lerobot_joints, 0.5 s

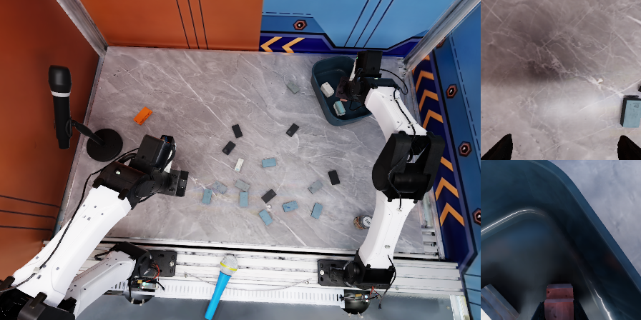R joints 0 138 111 -31 6 10, 591 -324 42, 54 -11 -84, -20 -98 0, 23. L joints -20 70 49 -54 -3 -12, 231 232 102, 26 -4 -96, -13 -99 0, 86. Camera 67 18 818, 31 2 -95, 5 -100 0
{"right_j1.pos": 0.2, "right_j2.pos": 137.9, "right_j3.pos": 111.4, "right_j4.pos": -31.3, "right_j5.pos": 6.2, "right_j6.pos": 9.6, "right_grip.pos": 24, "left_j1.pos": -19.7, "left_j2.pos": 70.0, "left_j3.pos": 49.1, "left_j4.pos": -54.0, "left_j5.pos": -3.2, "left_j6.pos": -11.8, "left_grip.pos": 92}

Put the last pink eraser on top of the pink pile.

{"right_j1.pos": 0.0, "right_j2.pos": 138.3, "right_j3.pos": 111.2, "right_j4.pos": -29.4, "right_j5.pos": 5.8, "right_j6.pos": 9.0, "right_grip.pos": 13, "left_j1.pos": -19.7, "left_j2.pos": 70.0, "left_j3.pos": 49.1, "left_j4.pos": -54.0, "left_j5.pos": -3.2, "left_j6.pos": -11.8, "left_grip.pos": 92}
